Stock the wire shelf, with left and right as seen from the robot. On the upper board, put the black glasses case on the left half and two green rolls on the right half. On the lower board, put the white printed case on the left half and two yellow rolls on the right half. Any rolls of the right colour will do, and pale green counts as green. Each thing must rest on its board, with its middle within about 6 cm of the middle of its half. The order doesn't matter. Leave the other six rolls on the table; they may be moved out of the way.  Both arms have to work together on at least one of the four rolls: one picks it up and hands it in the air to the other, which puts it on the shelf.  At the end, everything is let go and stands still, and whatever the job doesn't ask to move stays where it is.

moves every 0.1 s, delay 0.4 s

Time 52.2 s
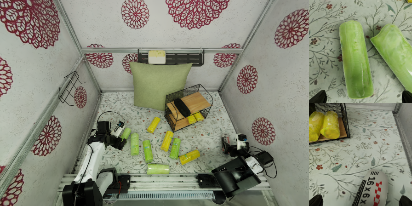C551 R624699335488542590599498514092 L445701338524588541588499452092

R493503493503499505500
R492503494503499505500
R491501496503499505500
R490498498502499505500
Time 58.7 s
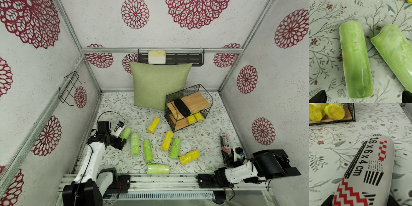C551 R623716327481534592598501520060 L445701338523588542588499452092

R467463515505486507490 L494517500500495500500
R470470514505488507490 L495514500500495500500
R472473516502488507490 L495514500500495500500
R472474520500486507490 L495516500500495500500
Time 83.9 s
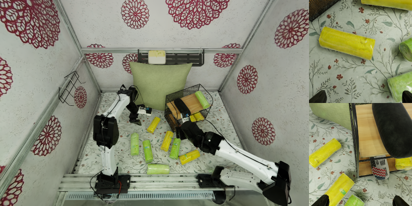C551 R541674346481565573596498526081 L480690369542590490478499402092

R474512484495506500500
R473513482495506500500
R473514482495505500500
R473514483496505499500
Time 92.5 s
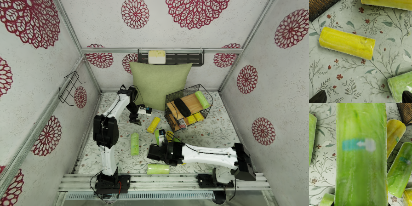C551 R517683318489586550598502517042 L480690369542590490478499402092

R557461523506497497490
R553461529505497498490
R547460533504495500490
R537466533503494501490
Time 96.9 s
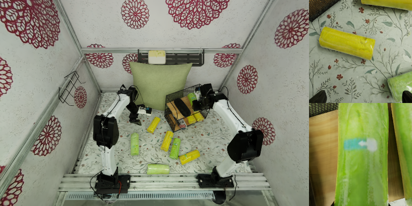C551 R573676386491588547599502515042 L480690369542590490478499402092

hold
hold
hold
R500499500501500500528
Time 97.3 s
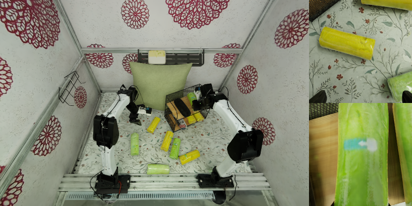C551 R573676387490587547599502517042 L480690369542590490478499402092

R500499500501500500528
R500499499500500500524
R501500498
R501500497
R501500497
R501500497
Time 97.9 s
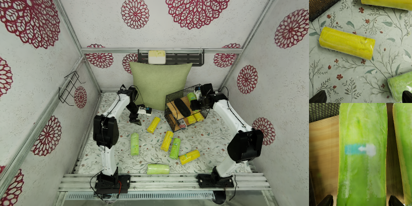C551 R573675388489587549599502517068 L480690369542590490478499402092

R501500497
R500500498
hold
R501491494499501500500
R502483489498500500500
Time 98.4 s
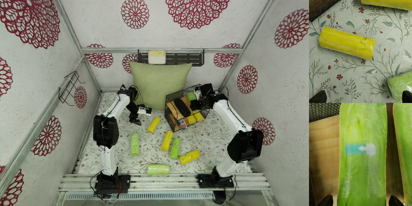C551 R573676387490587548599502517068 L480690369542590490478499402092

R504471484
R505461481
R509465471502500501500
R513473462
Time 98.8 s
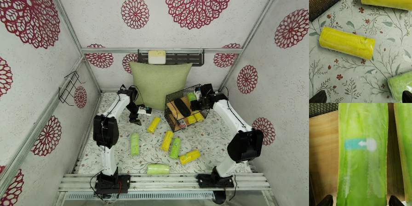C551 R573675386490589545599502517068 L480690369542590490478499402092

R510486468
R511503469
R510517474497499499500
R512522474497499499500
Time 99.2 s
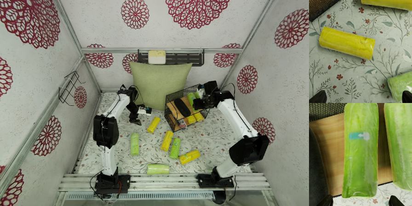C551 R575664379489587548599503517068 L480690369542590490478499402092

R508512484
R505505491
R503505494
R503508494501499501500
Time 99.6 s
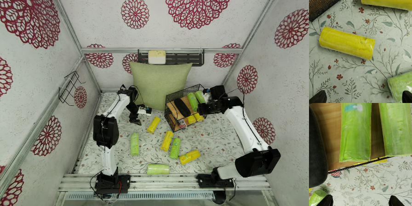C551 R580666368490589545599503516068 L480690369542590490478499402092

R503508495
R502506496
R502506496
R501505496
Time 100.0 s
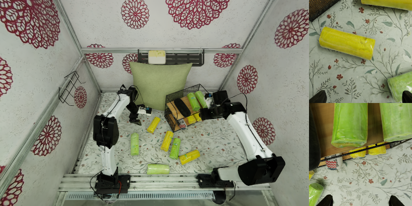C551 R582668364490589545599503517068 L480690369542590490478499402092

R502505496501500500500
R501504498
R501503500
R500502501
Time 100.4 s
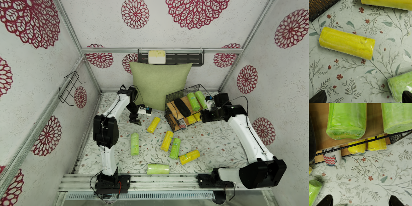C551 R583670362490589545599503517068 L480690369542590490478499402092

R500502502
R500502502
R500502502
hold
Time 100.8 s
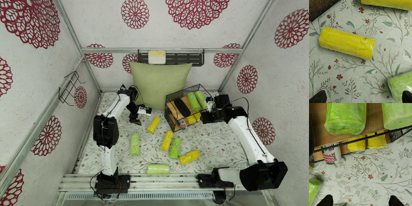C551 R583671361490589545599503517068 L480690369542590490478499402092

hold
hold
hold
hold
hold
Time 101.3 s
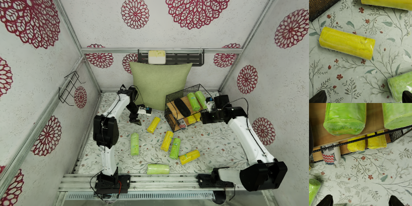C551 R583671361490589545599503517068 L480690369542590490478499402092

hold
hold
hold
hold
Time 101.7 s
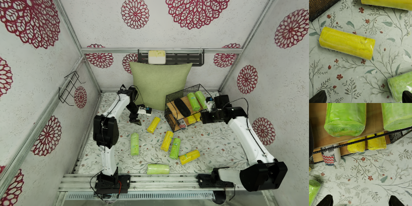C551 R583671361490588546599503517068 L480690369542590490478499402092

hold
hold
hold
hold
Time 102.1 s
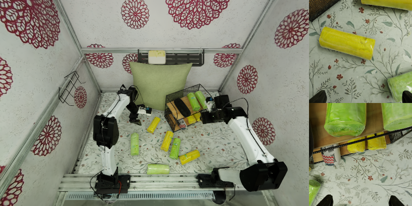C551 R583671361490588546599503517068 L480690369542590490478499402092

hold
hold
hold
hold
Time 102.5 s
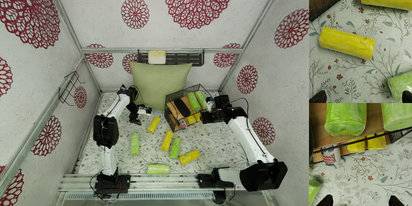C551 R583671361490588546599503517068 L480690369542590490478499402092

done
